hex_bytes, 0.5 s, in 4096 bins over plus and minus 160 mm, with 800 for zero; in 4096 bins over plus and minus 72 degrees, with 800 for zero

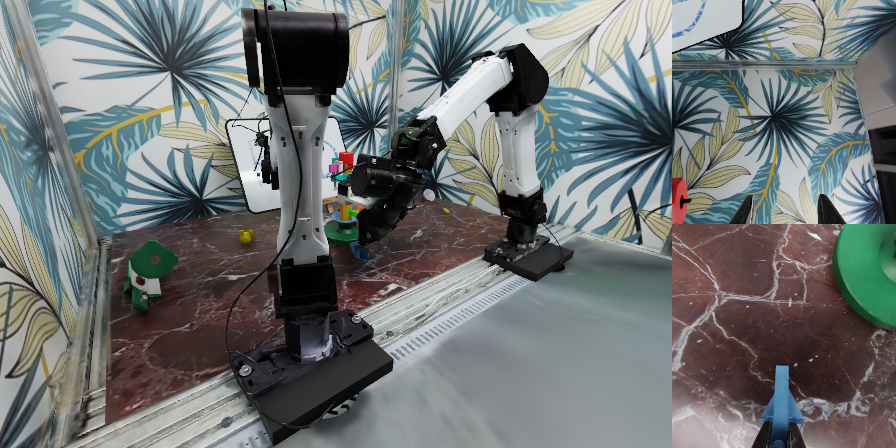R 63 277 608, -37 84 40, 61 -11 79, 8. L -48 42 744, 28 -26 92, -15 -96 -22, 33. Camera 349, 0 36 93, 100 0 0

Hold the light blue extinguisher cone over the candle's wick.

943AC34AA7308C635AFFF79D7376E58D07C77D2A39
